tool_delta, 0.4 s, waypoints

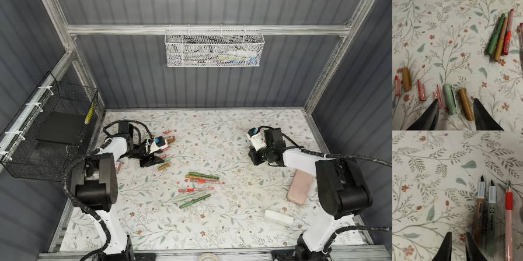R 250 832 558, -28 79 54, 89 0 46, 19. L -159 798 524, 70 67 25, 23 11 -97, 46. Camera 877, -1 77 64, 100 1 0

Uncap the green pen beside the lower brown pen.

R511418489526504465501 L528497510479505528501
